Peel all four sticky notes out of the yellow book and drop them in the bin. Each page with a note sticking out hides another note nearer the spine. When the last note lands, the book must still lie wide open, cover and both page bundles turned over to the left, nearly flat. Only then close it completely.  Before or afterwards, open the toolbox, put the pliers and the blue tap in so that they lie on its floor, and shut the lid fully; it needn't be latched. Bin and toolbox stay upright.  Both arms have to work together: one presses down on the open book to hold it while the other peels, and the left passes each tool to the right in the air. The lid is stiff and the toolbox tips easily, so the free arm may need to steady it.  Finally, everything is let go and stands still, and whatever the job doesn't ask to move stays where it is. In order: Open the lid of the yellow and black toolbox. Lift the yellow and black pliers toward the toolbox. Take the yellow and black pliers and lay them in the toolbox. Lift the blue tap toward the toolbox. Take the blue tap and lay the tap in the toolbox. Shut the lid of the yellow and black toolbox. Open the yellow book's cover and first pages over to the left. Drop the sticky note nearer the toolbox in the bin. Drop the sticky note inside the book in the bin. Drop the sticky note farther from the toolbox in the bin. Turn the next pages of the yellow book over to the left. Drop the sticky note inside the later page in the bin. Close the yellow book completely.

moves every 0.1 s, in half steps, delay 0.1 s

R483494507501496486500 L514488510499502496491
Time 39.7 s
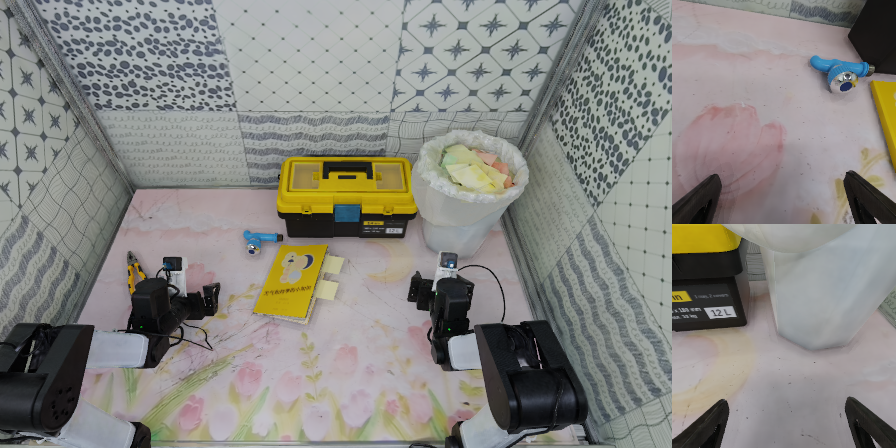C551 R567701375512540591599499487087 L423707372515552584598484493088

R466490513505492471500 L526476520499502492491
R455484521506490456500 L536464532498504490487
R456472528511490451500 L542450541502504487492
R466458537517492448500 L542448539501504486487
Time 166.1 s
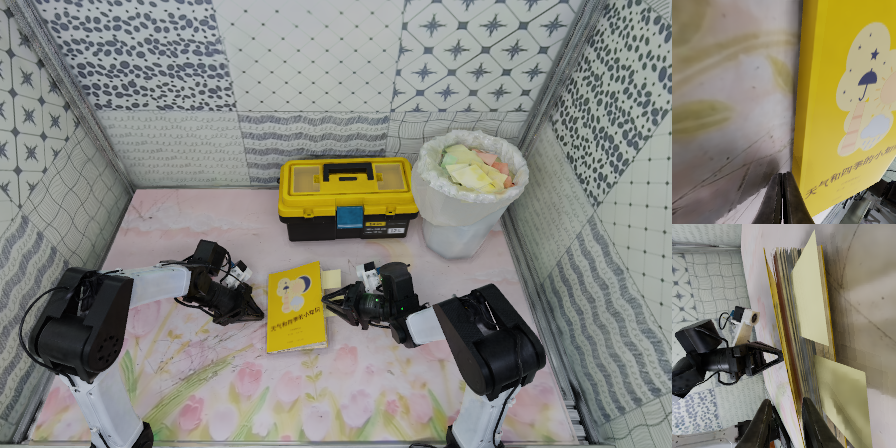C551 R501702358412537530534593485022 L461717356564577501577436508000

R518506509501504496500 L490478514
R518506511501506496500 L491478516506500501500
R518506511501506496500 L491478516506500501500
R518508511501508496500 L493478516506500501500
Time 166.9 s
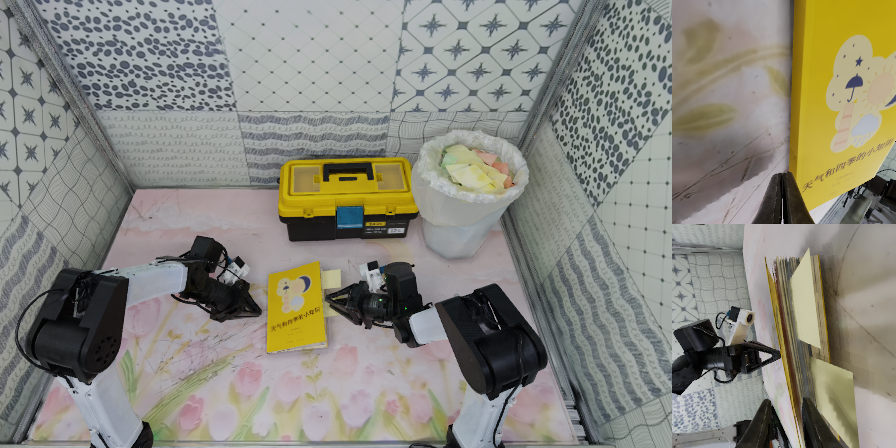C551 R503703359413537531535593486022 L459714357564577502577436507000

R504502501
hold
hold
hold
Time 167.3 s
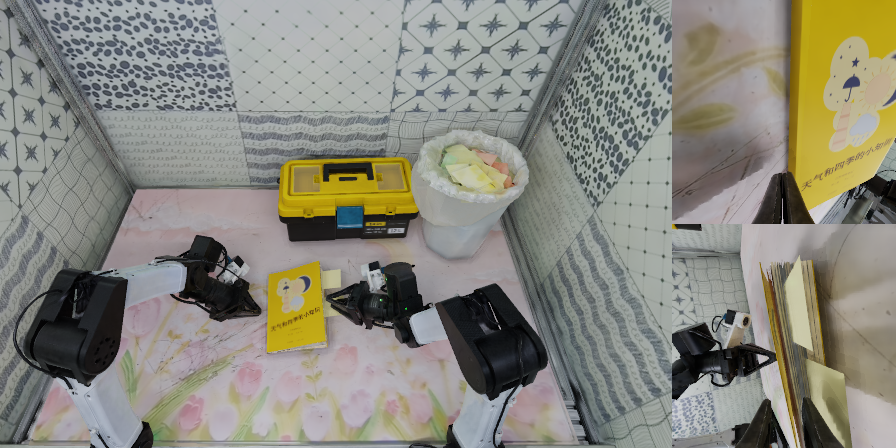C551 R503703359413538532536592485022 L459714357563577503577437506000

hold
hold
hold
hold
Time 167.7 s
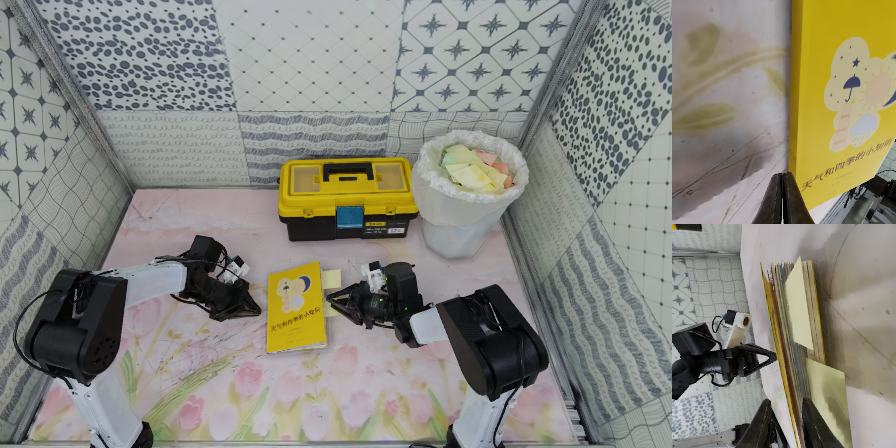C551 R503703359413538532536592485022 L459714357563577503577437506000

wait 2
R496512503 L501502504
R493522507 L499504506
R491522508 L503514507
R489522506 L509522506
R487514507 L515526503
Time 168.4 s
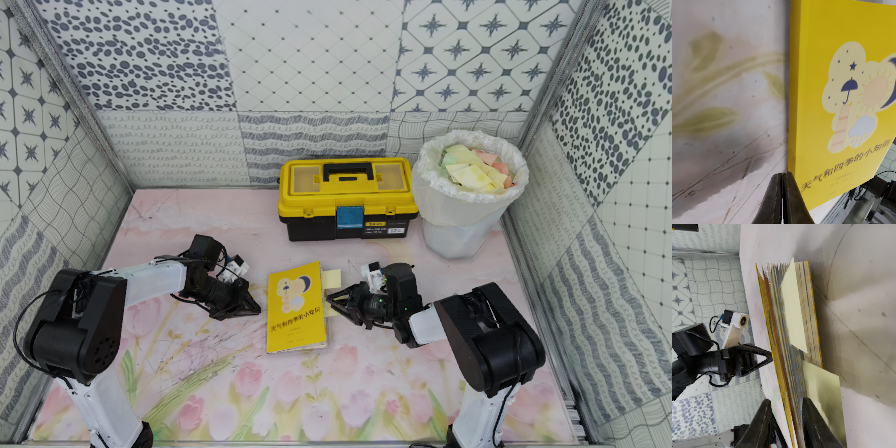C551 R503705359414539532536592485022 L459714358563577504577436506000

R485508509 L516528499
R479508510 L515528495494498501500
R473510509 L517528491492500501500
R470508512 L516530489492500501500
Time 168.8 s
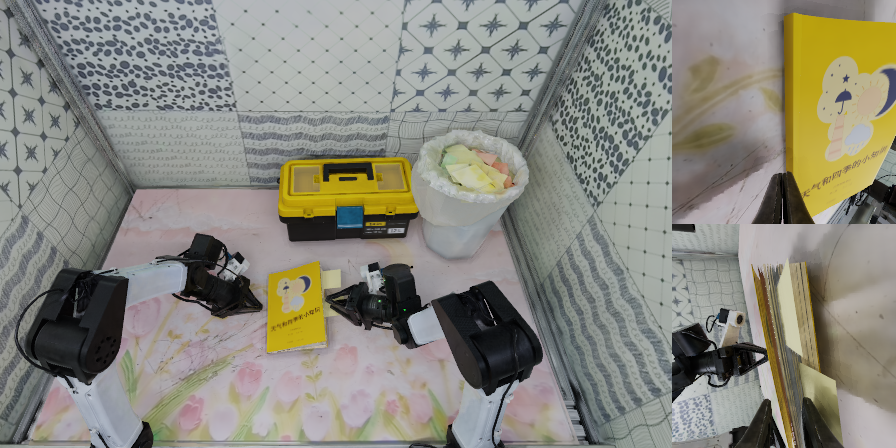C551 R503705360414539533536592485022 L460714360564577507577436505000

R468506516 L512534488492500501500
R473504517 L508534488492500501500
R477504517 L506534487490500502500
R482504514 L505532483490500502500
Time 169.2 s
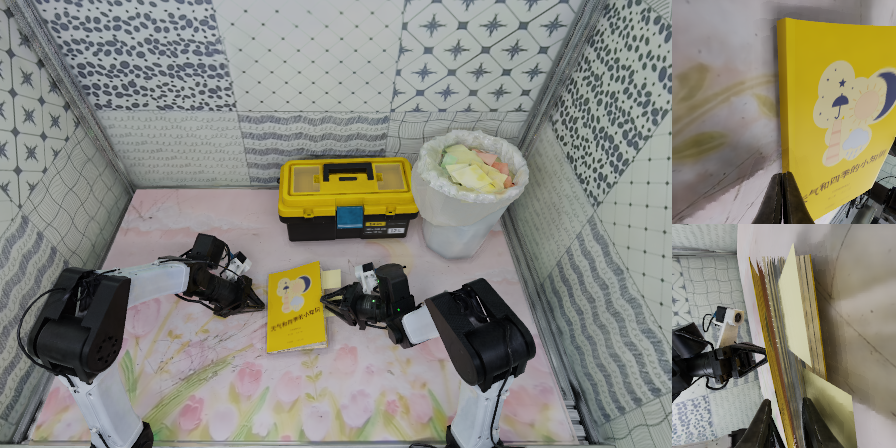C551 R500706360414539532536592485022 L461714361564576507576436504000

R484504513 L505532483490500502500
R486502511 L505530483490500502500
R486502511 L507530482490500502500
R485498509 L505528481490502502500
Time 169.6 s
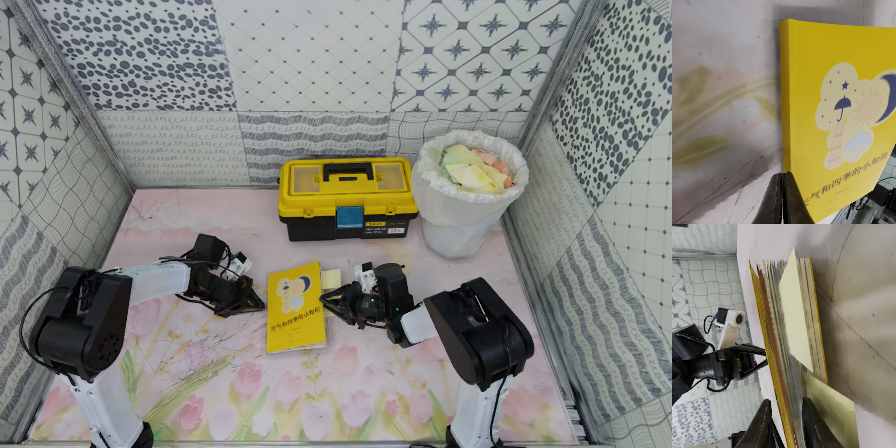C551 R499706361414539533536592484022 L461715361564577507576436505000

R483492509 L503518485492502501500
R483482507 L501506494
R483474505 L499504496
R484474503 L499504496
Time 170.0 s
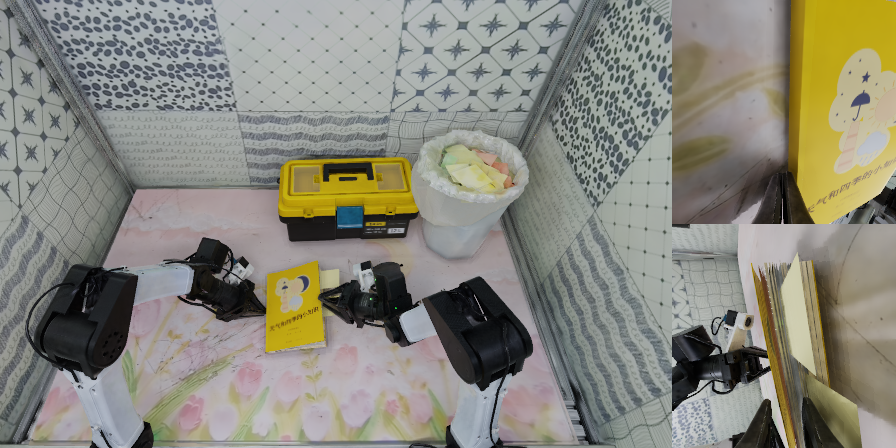C551 R498706361414539533536592484022 L462717359564577505577436506000

R484468501 L499504496
R482464501 L499504496
R480462502 L499504496
R480460502 L499504496
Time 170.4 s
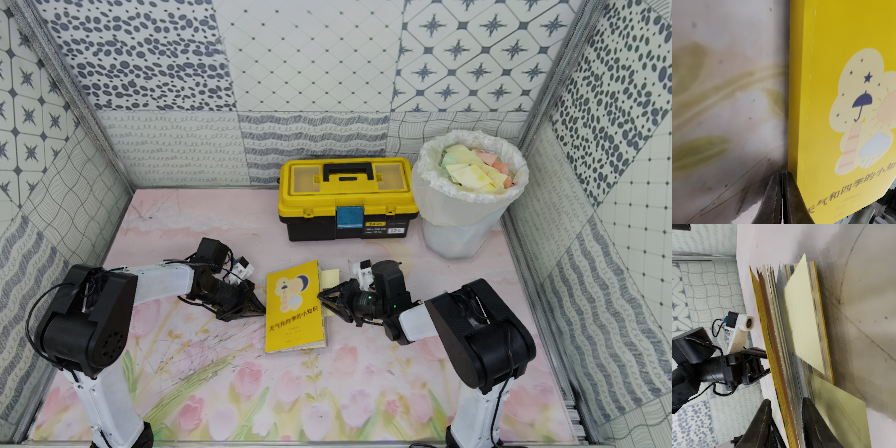C551 R498704361415541533537591483022 L462718359564577505577436506000

R478460500 L499504496
R478462500505498503500 L499504496
R480466502505498505500 L499504496
R482472501505496505500 L499504496
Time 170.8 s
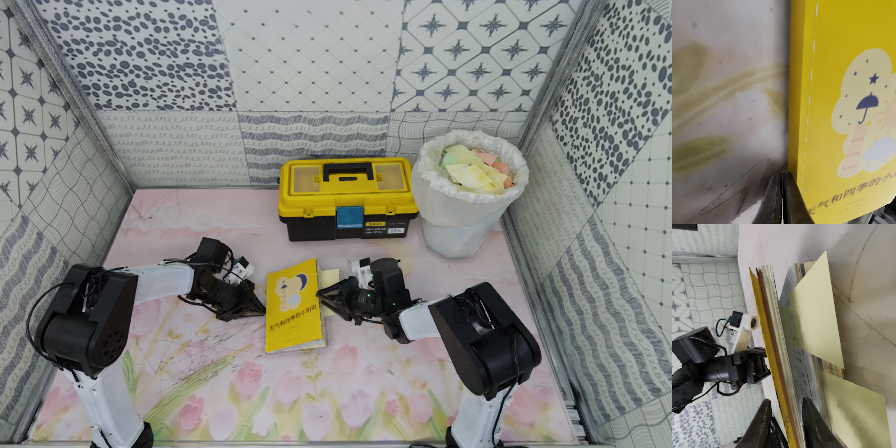C551 R497702361415541534537591483022 L462717359564577504577436506000

R482474501505496505500 L499504496
R482474501505496505500 L499504496
R482476501505496505500 L499504496
R484476501505496505500 L499504496
R486482499505496503500 L499504496
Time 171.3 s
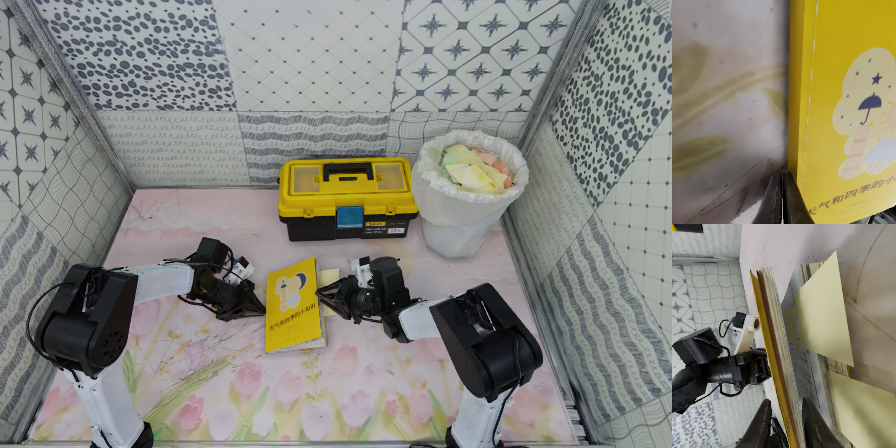C551 R497701362415540535536592483022 L462717359564577504577436507000

R489490496 L501504496
R493498495 L502504498
R495504495 L501504496
R495506495 L501504496
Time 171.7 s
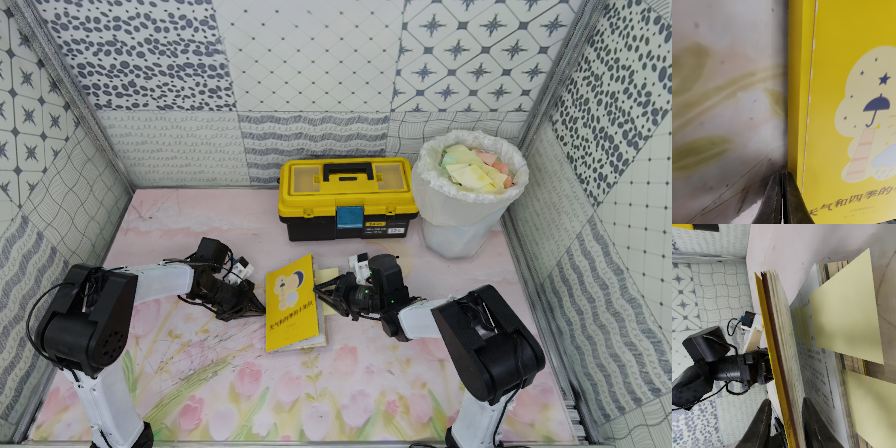C551 R496698362415538535535592485022 L461717359564577504577436507000

R497506494 L501504496
R497506494 L501504496
R497506494 L501504496
R497506494 L501504496
R497506494 L501504496
R497506494 L501504496
R497506494 L501504496
R491496494498500498500 L501504496
R484488493499502496500 L499504496
R479480494499504494500 L501504496
R477482494496506491500 L501504496
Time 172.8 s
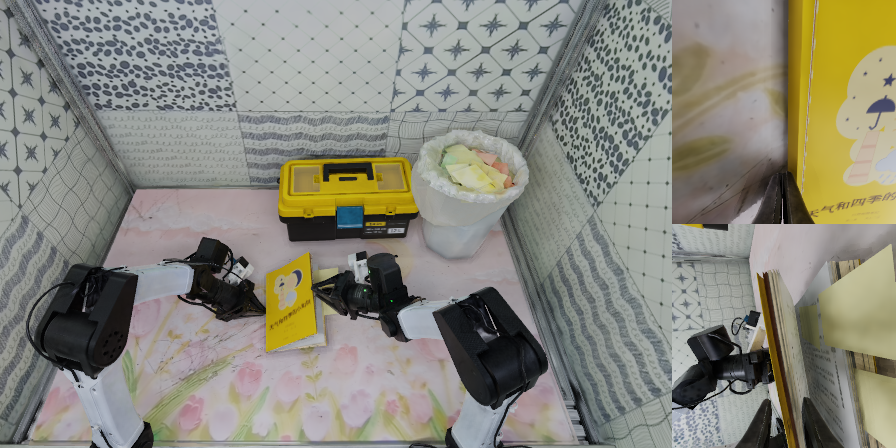C551 R494695362414537536535593487022 L461717359564577504577436507000

R479496494491510485500 L501504496
R485510495486514482500 L501504496
R491520496484518479500 L501504496
R493524497483520477500 L501504496
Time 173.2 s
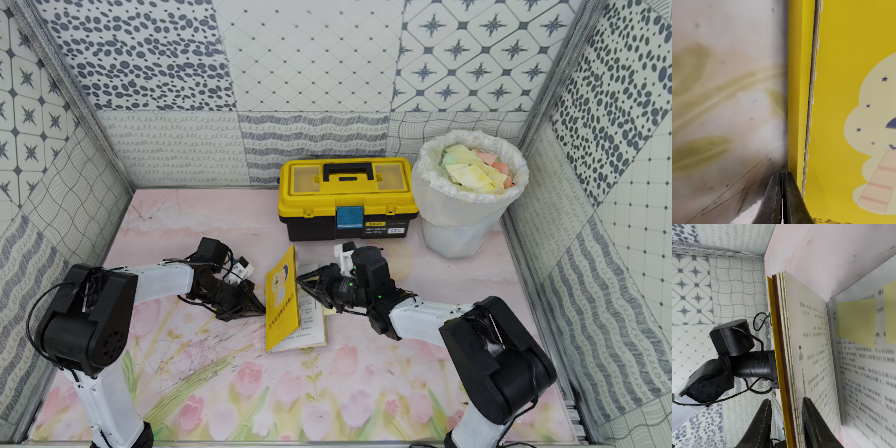C551 R486686362414536538535593492022 L461717359564577504577436507000

R494524499485520476500 L501504496
R494524499487520474500 L501504496
R494526501487520474500 L501504496
R494526501487520474500 L501504496
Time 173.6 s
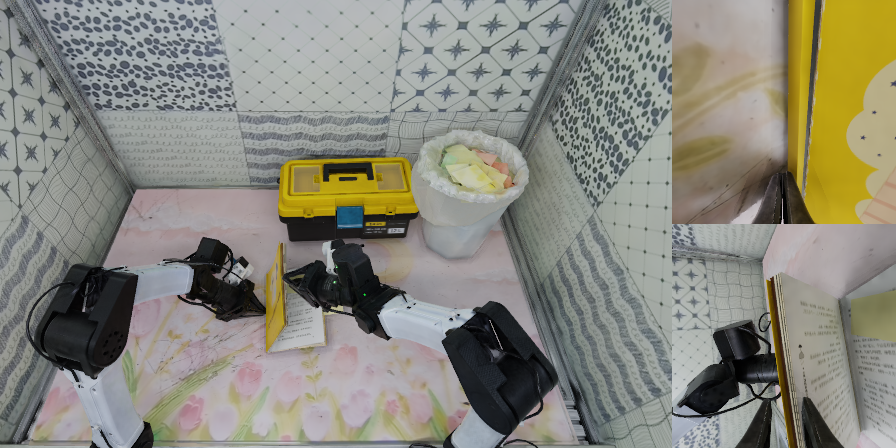C551 R480682360418540541540591490022 L461717359564577504577436507000

R507530505488518478500 L501504496
R521532514491518483500 L499504496
R532536518491516485500 L499504496
R532534518493514487500 L499504496
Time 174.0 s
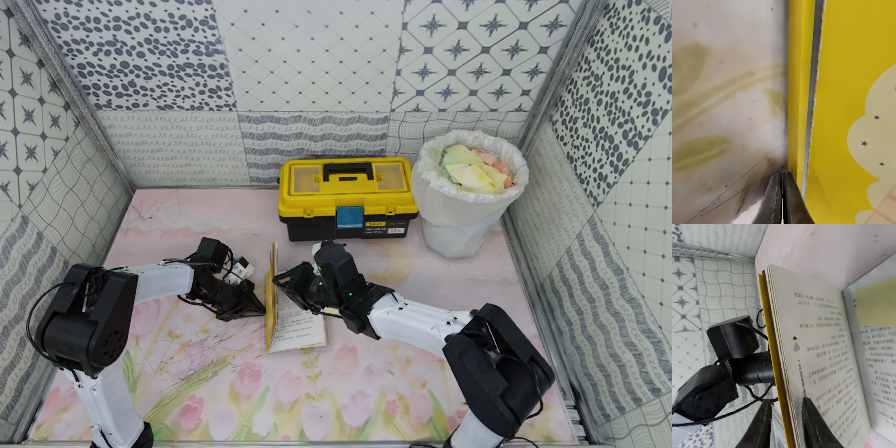C551 R476681358422546542544589486022 L462717359564577504576436507000

R530530517494512489500
R528526517496510491500 L500504498
R523522514497508493500 L500504498
R518518511497506494500 L500504498
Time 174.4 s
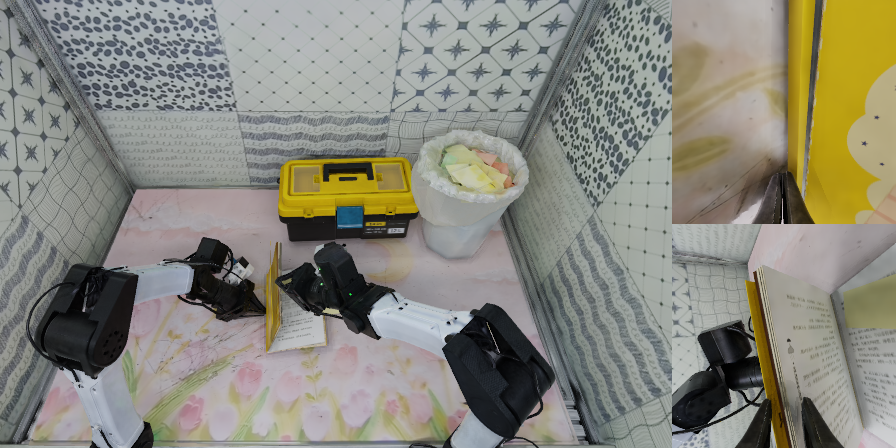C551 R478683359424549543547587484022 L462717359564577504576436507000

R511516506
R504512501
R502510498
R502510498
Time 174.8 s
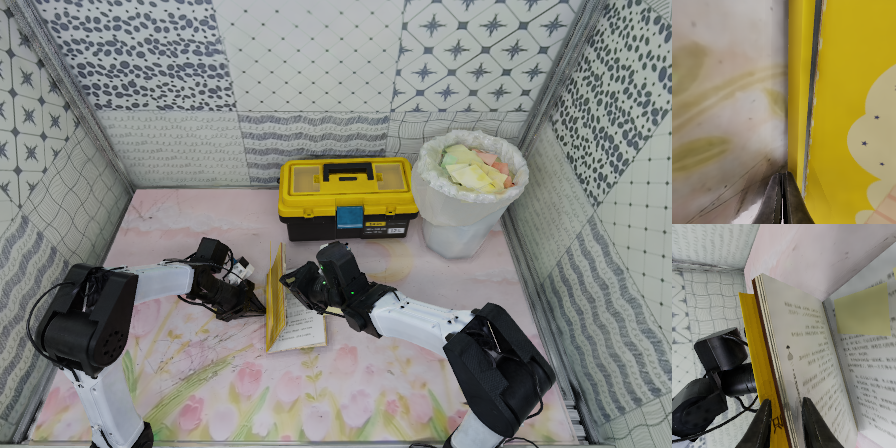C551 R479684360426550545547586482022 L462717359564577504576436507000

R502510498
R502510498
R500510498
R500508498
R498504498
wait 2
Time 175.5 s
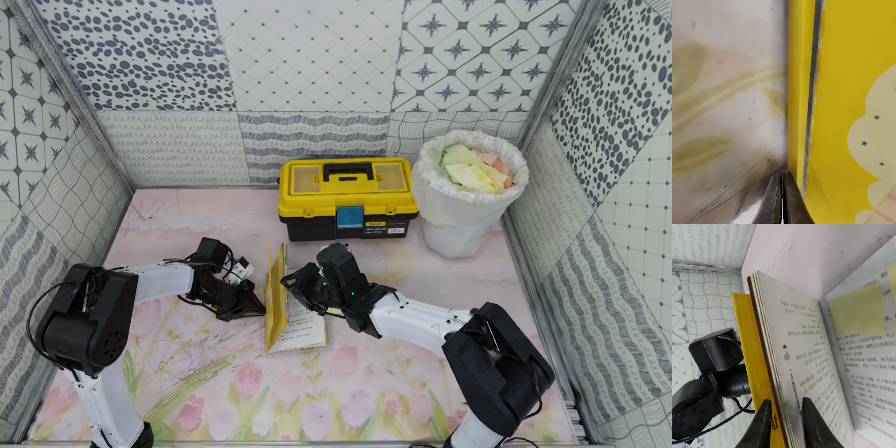C551 R480685360427551545548586481022 L462717359564577504576436507000

hold
L471496506
L443488513
L424482516
R488494500502500498500 L405476524
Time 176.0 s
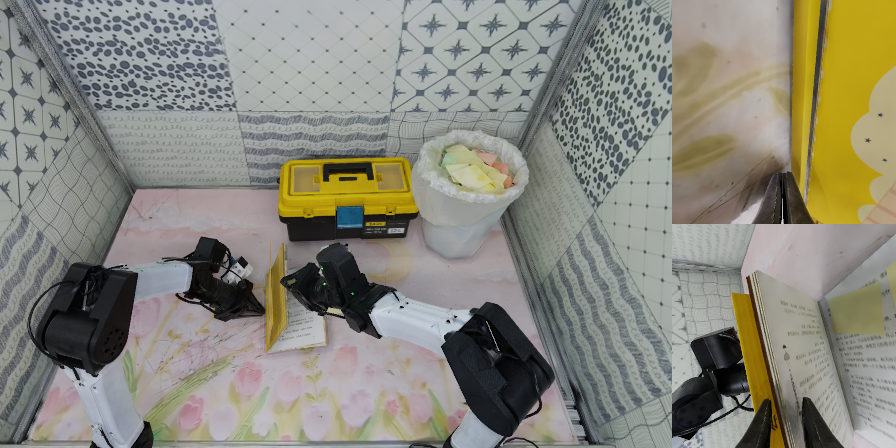C551 R480685360427551545548586481022 L459717359565576502576435507000

R478490500503500493500 L404470530505502505500
R471486499502500489500 L412464531509506504500
R464478501502500487500 L417460534511510504500
R464478501501500486500 L417456536511514506500
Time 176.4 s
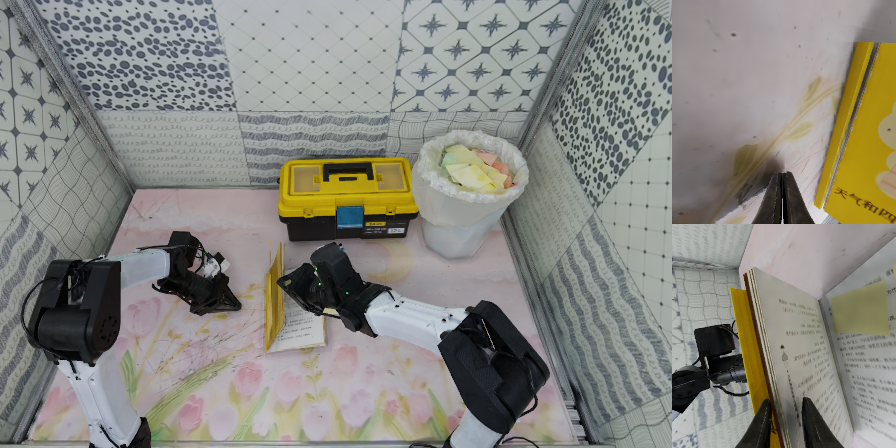C551 R477685360428553545551584482022 L445716363563578501577438511000

R465480500501500486500 L417460536512514508500
R467484500501502486500 L415460534510514508500
R469488500501502484500 L412460531510516508500
R471490499499504484500 L414460530508516509500
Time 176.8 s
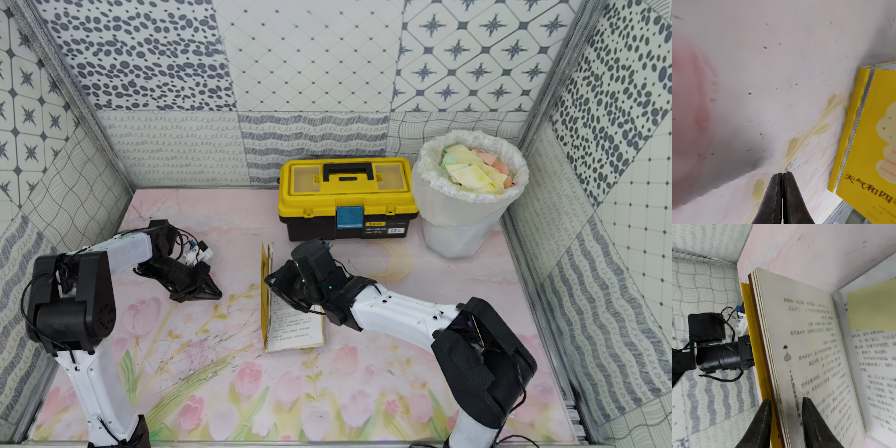C551 R471683360430557544556581484022 L432713369560580500580440506000

R465492498500502480500 L420460527509522517500
R459494498500504478500 L427460522508528523500
R447500498501502473500 L450462513509534529500
R442506497500504469500 L465466507508536533500
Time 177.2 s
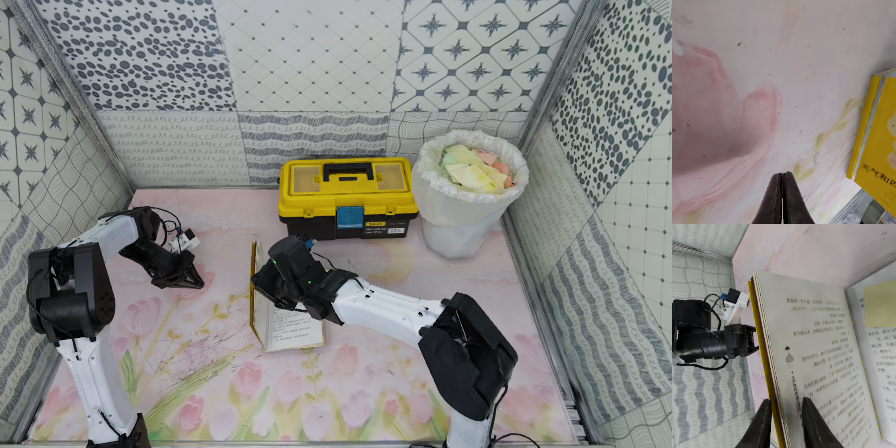C551 R463681359434561544562577485022 L421711374553585496585447496000

R438518495500504467500 L479470498507536535500
R438526493502506465500 L488472500509536535500
R464526494501506471500 L492474501507528527500
R468534494501508473500 L489474504509526525500
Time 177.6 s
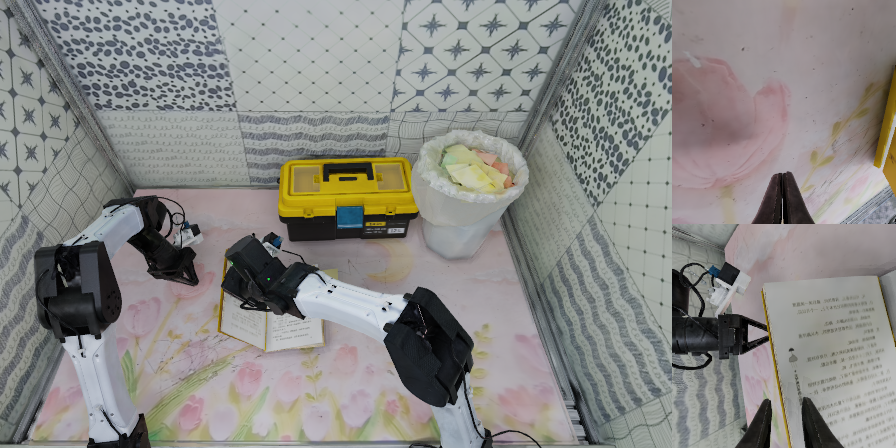C551 R449683359441568544570570487022 L419709374537592489590461481000

R467540498501508473500 L485474509509524525500
R460536503501508475500 L486474511511522524500
R455548496501508475500 L488474510509516517500
R462560491501508473500 L490476510510510510500
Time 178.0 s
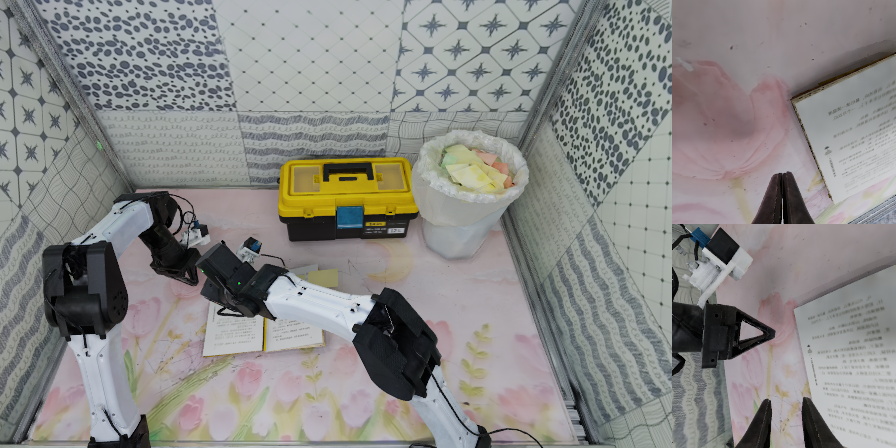C551 R441689358448573545577563487022 L419709374525596486591471470000

R467558496501508473500 L488474512509504504500
R514526497500508480506 L490474514509502502500
R561492499499508486506 L490474514510500500500
R594462501500508492500 L492474514510500500500
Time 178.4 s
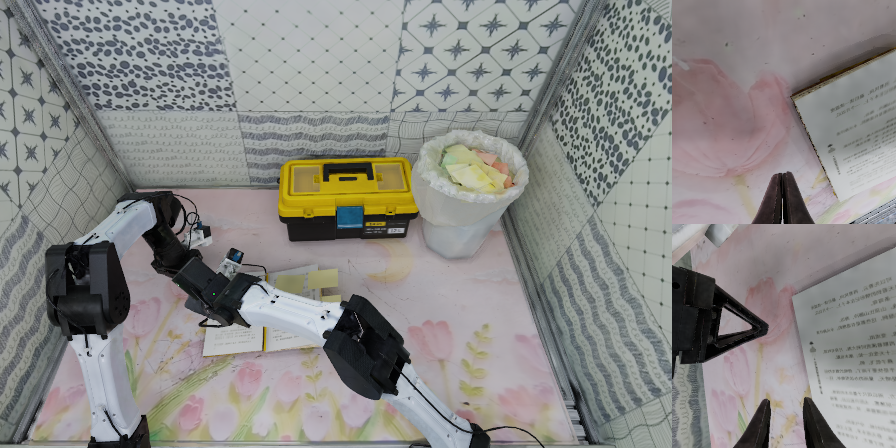C551 R435699356456578545583554487025 L418708374522596485591474467000

R576438506504508497500 L494476511508500500500
R569418520508510513500 L496478511508500500500
R569426522510510519500 L498480509508500500500
R589450518506512519500 L498484502
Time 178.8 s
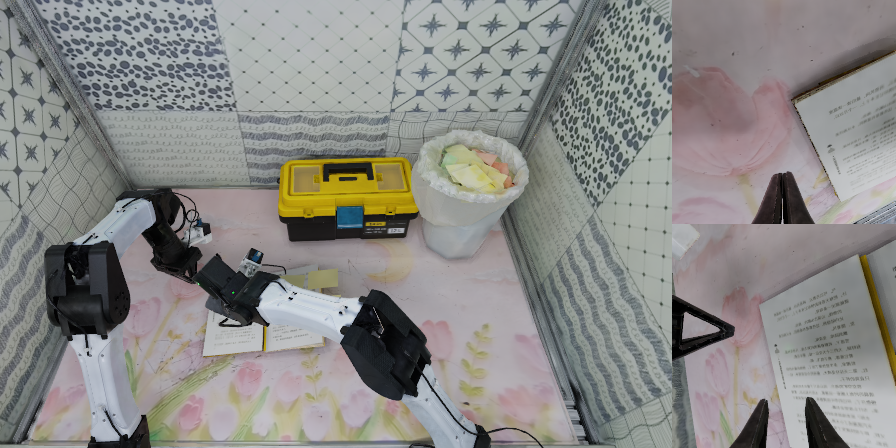C551 R448697356460580545584551484027 L418707375522597487591475466000

R559454520505508517500 L498486500
R551452525507508525500 L498490500
R551452525506508529500
R571460521504508532500 L500504498
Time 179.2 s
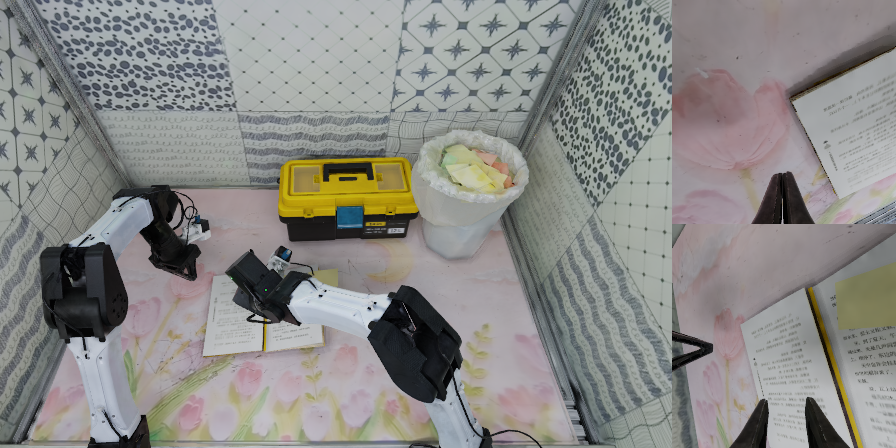C551 R460697359459578548581555479027 L418705376522597489591476465000

R551454523506508529500 L500508498
R548448528506506531500 L500508498
R548448526504502534500 L500506498
R563454523502502534500 L498504498
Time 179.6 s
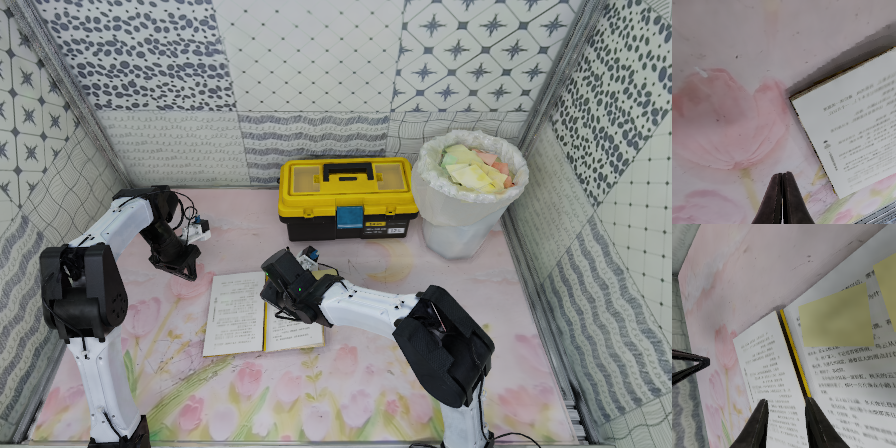C551 R472698362454574549574563475027 L418705375522597489591476465000

R549454521503500528500
R547452522504496530500
R548454517504492530500
R564462515500490531500
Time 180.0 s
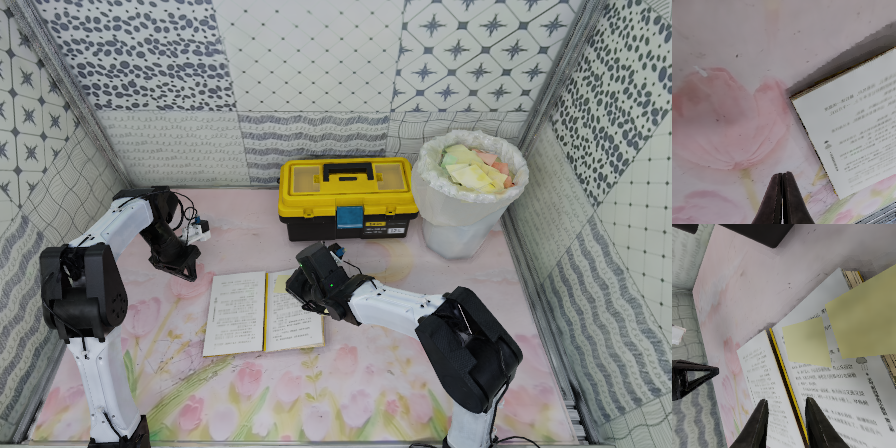C551 R483697366447569549566570472027 L418705375522597489591476465000

R548460516503492526500
R543464514503488526500
R545468510503482528500
R556474506501480528500
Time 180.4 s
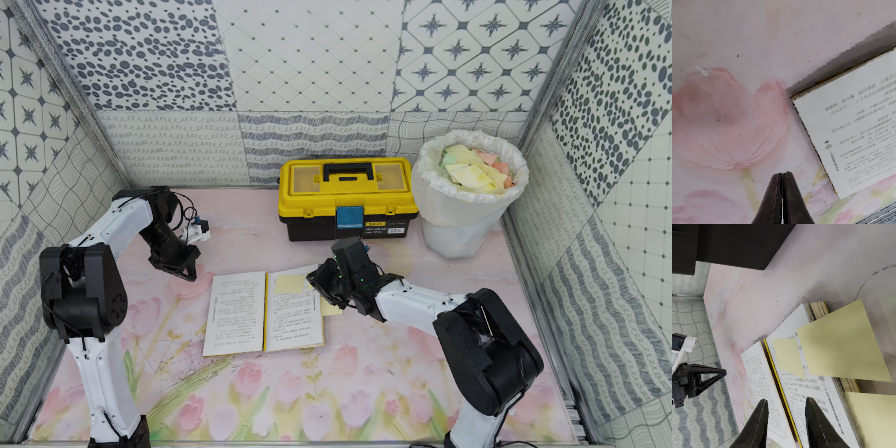C551 R494698369440565546559575470027 L418705375522597489591476465000

R549472509504484524500
R533470502506480521500
R520470498508478521500
R520476498506480519500
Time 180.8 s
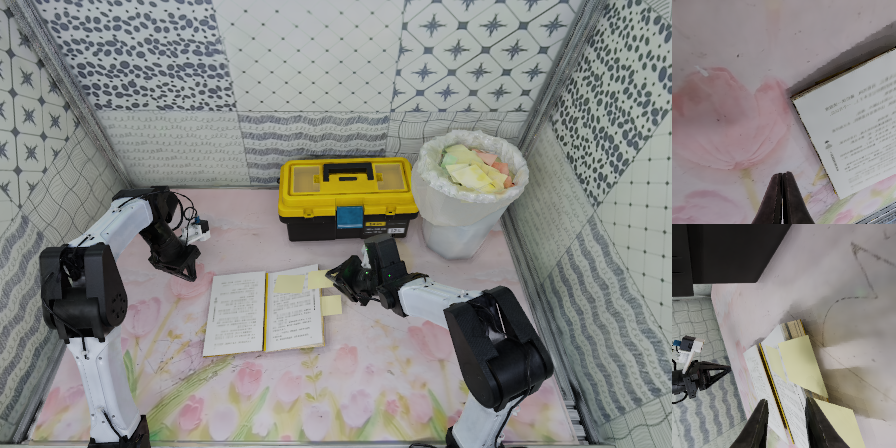C551 R504699372432560542553580471027 L418705375522597489591476465000

R522484500505484515500
R516490497502484512500
R511496492502486510500
R511502492500488508500
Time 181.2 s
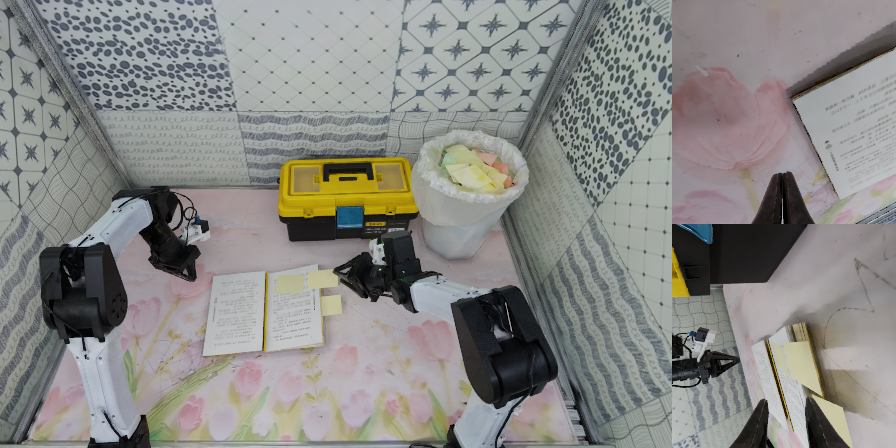C551 R508697373426555540549584476027 L418705375522597489591476465000

R511504494500490508500
R511504496498490509500
R511504496497490507500
R507502495497492507500
